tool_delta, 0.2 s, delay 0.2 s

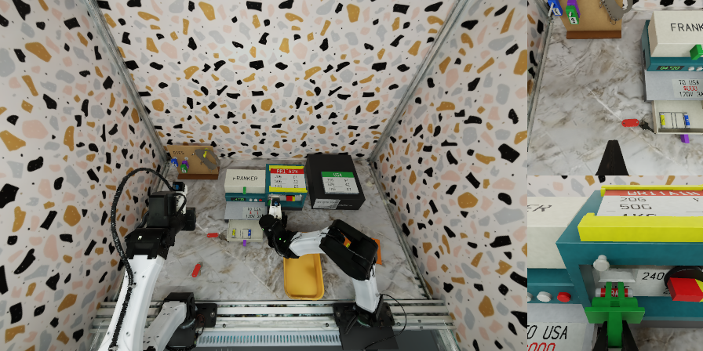R 58 818 487, 0 30 95, 100 1 0, 11. L -247 656 367, 0 71 70, 100 0 0, 0. Camera 905, 1 78 63, 100 -2 0

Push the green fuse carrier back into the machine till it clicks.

R501502506500502501493 L500500500
